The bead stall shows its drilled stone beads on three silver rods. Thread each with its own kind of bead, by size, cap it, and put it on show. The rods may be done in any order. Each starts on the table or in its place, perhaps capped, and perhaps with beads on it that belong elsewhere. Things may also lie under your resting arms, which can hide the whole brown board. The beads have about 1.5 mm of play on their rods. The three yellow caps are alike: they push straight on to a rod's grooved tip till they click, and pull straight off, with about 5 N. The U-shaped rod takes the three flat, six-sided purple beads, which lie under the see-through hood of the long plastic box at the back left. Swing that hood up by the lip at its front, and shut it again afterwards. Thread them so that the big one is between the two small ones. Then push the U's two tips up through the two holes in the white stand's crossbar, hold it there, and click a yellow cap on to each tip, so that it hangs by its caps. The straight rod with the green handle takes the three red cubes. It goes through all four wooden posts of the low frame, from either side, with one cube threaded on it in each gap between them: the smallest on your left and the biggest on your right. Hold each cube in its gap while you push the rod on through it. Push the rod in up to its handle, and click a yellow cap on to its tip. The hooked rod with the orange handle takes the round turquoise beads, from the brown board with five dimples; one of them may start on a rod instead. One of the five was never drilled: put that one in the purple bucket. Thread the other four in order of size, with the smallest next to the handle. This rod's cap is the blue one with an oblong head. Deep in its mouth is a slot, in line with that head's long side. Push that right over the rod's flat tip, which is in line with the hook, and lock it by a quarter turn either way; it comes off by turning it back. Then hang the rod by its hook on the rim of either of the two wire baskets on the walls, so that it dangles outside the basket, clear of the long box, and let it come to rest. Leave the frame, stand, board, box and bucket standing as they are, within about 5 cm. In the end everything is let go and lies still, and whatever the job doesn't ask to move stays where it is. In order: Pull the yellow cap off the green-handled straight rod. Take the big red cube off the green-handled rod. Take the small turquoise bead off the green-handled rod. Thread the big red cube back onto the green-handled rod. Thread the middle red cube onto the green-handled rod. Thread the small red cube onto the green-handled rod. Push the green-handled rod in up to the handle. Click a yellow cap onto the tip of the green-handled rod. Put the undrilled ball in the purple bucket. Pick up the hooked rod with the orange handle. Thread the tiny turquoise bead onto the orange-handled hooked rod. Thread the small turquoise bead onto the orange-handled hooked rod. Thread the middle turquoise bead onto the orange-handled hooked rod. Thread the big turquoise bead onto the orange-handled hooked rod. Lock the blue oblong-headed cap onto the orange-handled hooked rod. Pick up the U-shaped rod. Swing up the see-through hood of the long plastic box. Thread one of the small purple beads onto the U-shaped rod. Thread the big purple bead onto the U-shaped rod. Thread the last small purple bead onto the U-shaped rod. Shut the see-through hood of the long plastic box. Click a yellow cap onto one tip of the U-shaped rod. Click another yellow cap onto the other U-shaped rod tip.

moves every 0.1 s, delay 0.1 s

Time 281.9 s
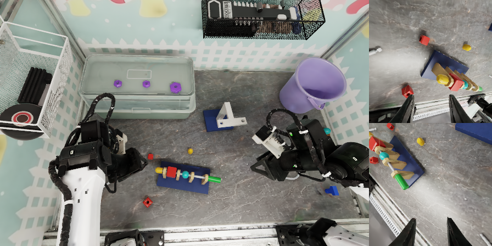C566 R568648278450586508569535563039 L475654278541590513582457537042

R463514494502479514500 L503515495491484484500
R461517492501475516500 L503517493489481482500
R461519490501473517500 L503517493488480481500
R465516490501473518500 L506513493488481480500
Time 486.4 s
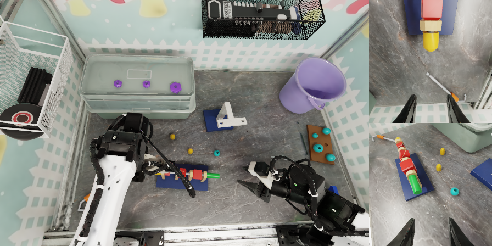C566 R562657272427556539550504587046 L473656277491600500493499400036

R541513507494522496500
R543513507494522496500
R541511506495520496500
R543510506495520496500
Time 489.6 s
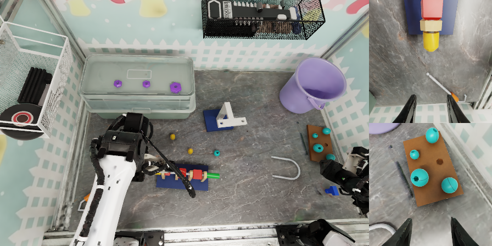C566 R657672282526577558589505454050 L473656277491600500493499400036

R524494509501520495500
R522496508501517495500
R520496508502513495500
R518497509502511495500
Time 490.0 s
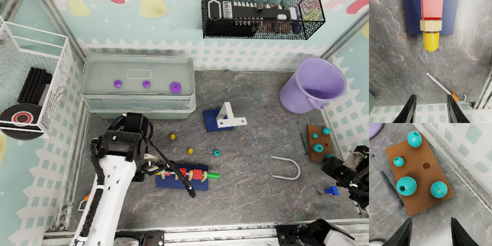C566 R661674283535578552581502441050 L473656277491600500493499400036

R516497510502509495500
R515497511502508495500
R515497511502508496500
R514495510502507496500
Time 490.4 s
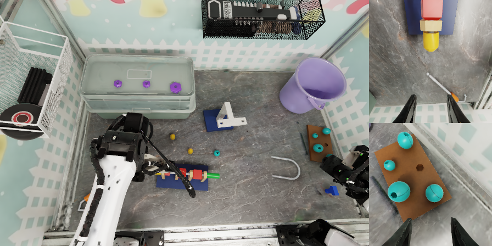C566 R663676284539578549577501436050 L473656277491600500493499400036

R512493509502506496500
R510492508502504496500
R509492507502503496500
R509493506502503496500
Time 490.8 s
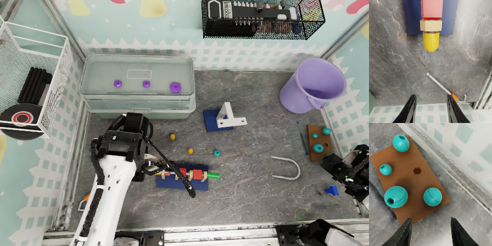C566 R664676285541578548575501434050 L473656277491600500493499400036

R509493506502503496500
R507494505501502497500
R504496504
R502498502
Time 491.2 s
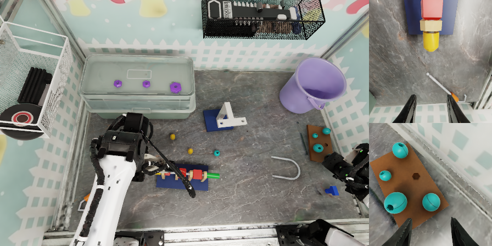C566 R666675286544576548574500432050 L473656277491600500493499400036

hold
hold
hold
R503508503
R507513506
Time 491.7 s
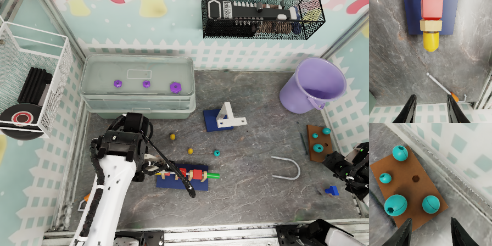C566 R666675287545576548573500432050 L473656277491600500493499400036

R509515508500501500500
R508512508
R506504507
R506503506
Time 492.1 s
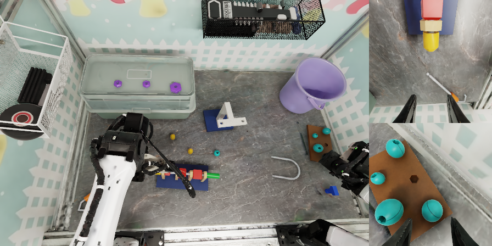C566 R667680289544577546573499432050 L473656277491600500493499400036

R506504505
R506506504
R507507503
R507505504
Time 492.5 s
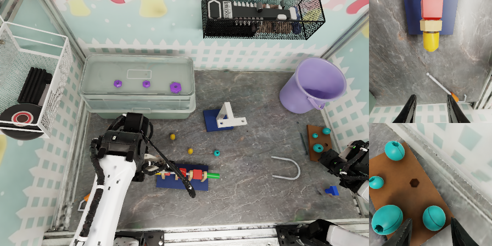C566 R668681291544576547573499432050 L473656277491600500493499400036

R507505504
R505502503
R504500501
R503499500
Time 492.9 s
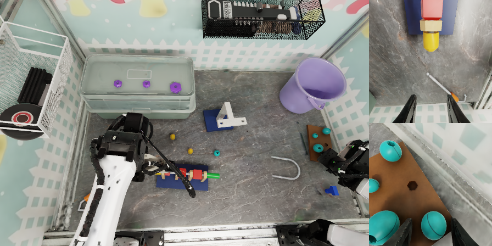C566 R669683292545576547573499432050 L473656277491600500493499400036

R502499500
R502500499
R502500499
hold
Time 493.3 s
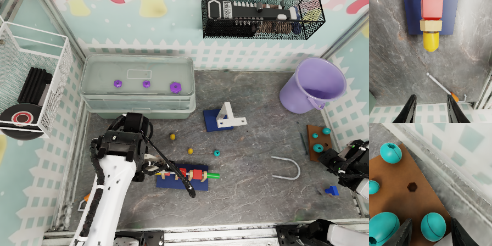C566 R670683292545576547573499431050 L473656277491600500493499400036

hold
hold
hold
hold
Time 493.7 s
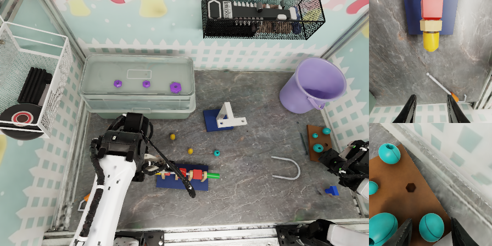C566 R670683292545576547573500431050 L473656277491600500493499400036

hold
R500500500500500500460
R500500500500500500460
R500500500500500500468
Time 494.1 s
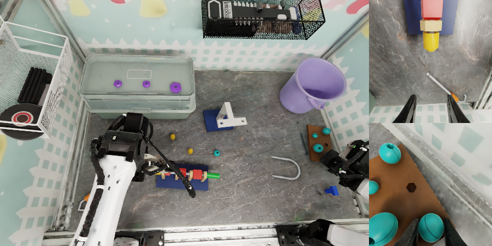C566 R670683292545576547573500432031 L473656277491600500493499400036

R500500500500500500471
R500500500500500500471
R500500500500500500471
R500485500
R499470500
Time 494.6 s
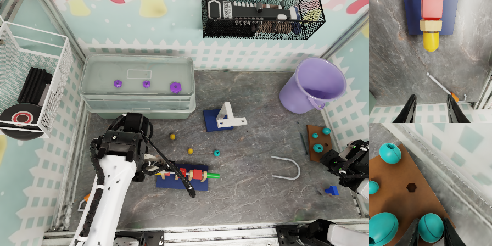C566 R670683292544576547573500432030 L473656277491600500493499400036

R501451506501498500490
R503439512501496500490
R500440519498493501490
R495446521495490502490
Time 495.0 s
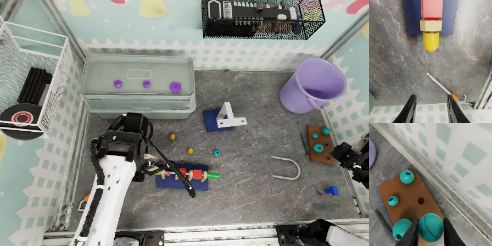C566 R673666297545572552575501433030 L473656277491600500493499400036

R490454525494489503490
R487460529493488504490
R484467535492488505490
R482469539492488505490
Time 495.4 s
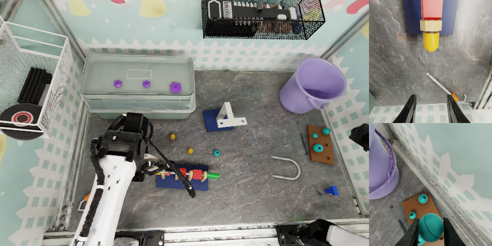C566 R674646309542571557580501440030 L473656277491600500493499400036

R481471543493488504490
R479473545494488503490
R479481541494489503490
R480487536494490503490
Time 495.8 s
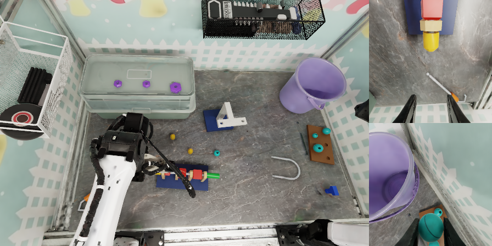C566 R671632326534572560587501450030 L473656277491600500493499400036

R482491532494492503490
R486498519494494503490
R485499521495494502490
R483499524495493502490
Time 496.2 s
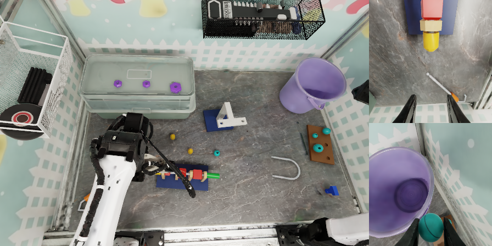C566 R668627338529573561590501456030 L473656277491600500493499400036

R481495535497491502490
R483499525497493502490
R481504523496493502490
R480507525495492502490
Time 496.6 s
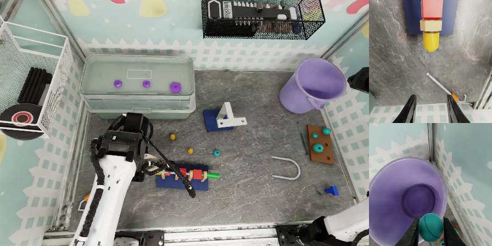C566 R664624348524574563593501462030 L473656277491600500493499400036

R480505533496491502490
R481509525496492502490
R481517515495493502490
R482520508494493502490
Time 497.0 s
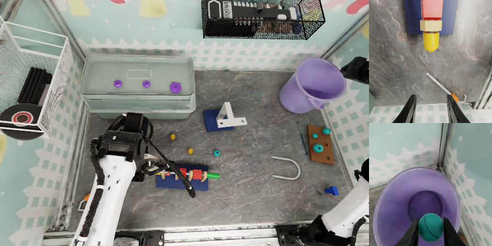C566 R660624359520574565595502469030 L473656277491600500493499400036

R483517510496494501490
R484515512497494501490
R485515511498495501490
R487512510498495501490
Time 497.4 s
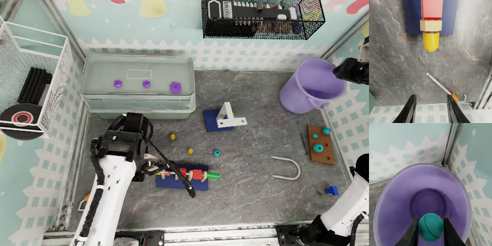C566 R657628361517576563596501473030 L473656277491600500493499400036

R488510508499496501490
R489509509499496501490
R488510509499496501490
R489511509499496501490
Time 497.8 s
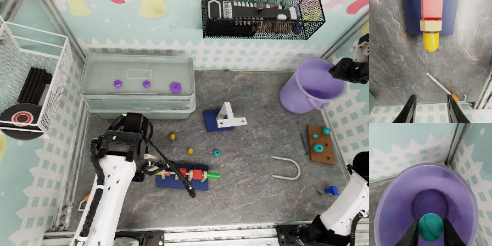C566 R656629363515576563597501475030 L473656277491600500493499400036

R490510507499496501490
R491507505499497501490
R492505504
R492505504
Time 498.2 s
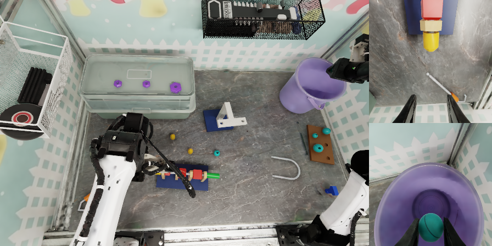C566 R655631364513576563597502477030 L473656277491600500493499400036

R493505504
R492505504
R493504504
R495503502
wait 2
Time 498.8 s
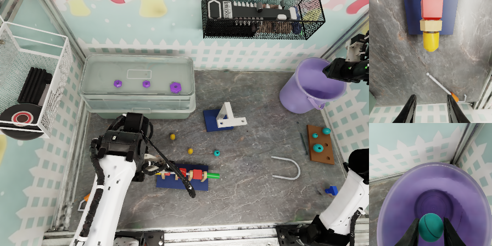C566 R653632365512577563598502479030 L473656277491600500493499400036

R502499499
R502499499
R501499499
R501501499
R501502498
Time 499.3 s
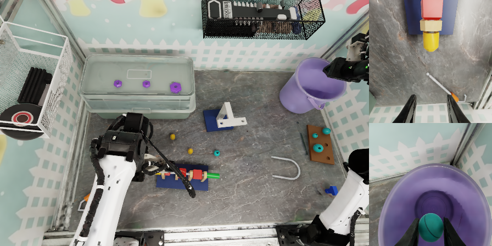C566 R653632366512576563598502479030 L473656277491600500493499400036

R501502499
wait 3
R506513507500499498490
R512525514499498497490
R511524514499498497490
R510534514497498498490
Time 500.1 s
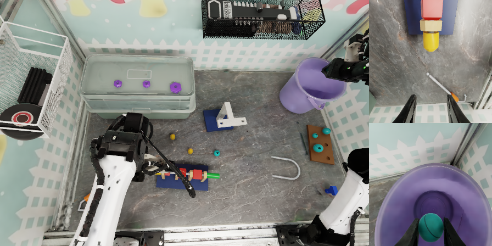C566 R653633366512576563598501480030 L473656277491600500493499400036

R510534511496498499490
R509534509496499500490
R508539508495500500490
R506526506
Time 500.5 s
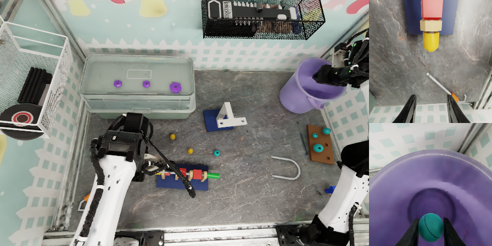C566 R654648370510582557599499483030 L473656277491600500493499400036

R505527504497500500490
R505531503496500501490
R504525503
R504536501495500501490
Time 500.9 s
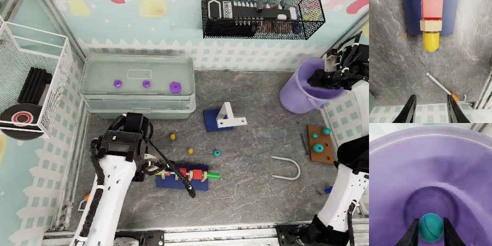C566 R655655370510584554599499484030 L473656277491600500493499400036

R504541499494500501490
R504530499496500501490
R503530499495500501490
R503529498495501501490
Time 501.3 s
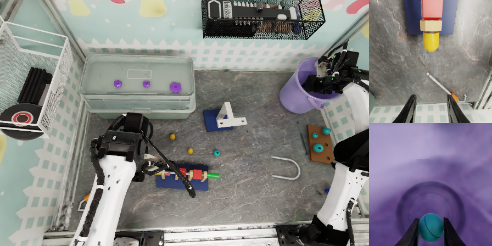C566 R655667370509587548599499484030 L473656277491600500494499400036

R502530497494501501490
R502530496493502501490
R502520497495502501490
R502510497497502500490
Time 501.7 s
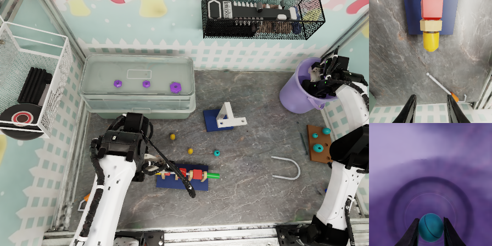C566 R655676369507590543599499484030 L473656277491600500494499400036

R502501497498501500514
R502497498500501500512
R502497498500501500511
R502500497
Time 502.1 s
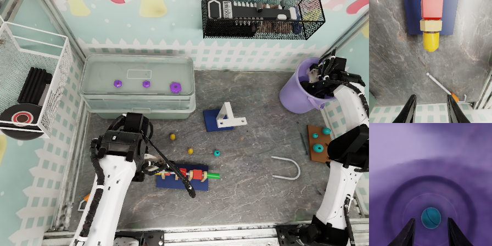C566 R655678369507591541599499484041 L473656277491600500494499400036

R502500497
R502499498
R503480501504500499500
R503462504509500498500
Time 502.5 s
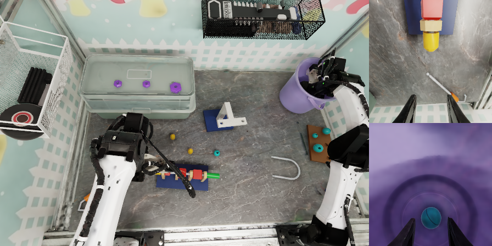C566 R655678369507591541599500484041 L473656277491600500494499400036

R503444505512500497500
R504425508515500497500
R504414509518501496500
R503414505517501496500
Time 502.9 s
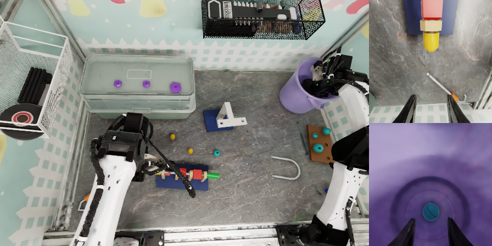C566 R655670369508588546599499484041 L473656277491600500494499400036

R502419499516501497500
R501422498516501497500
R501423497516502497500
R501425496516502497500
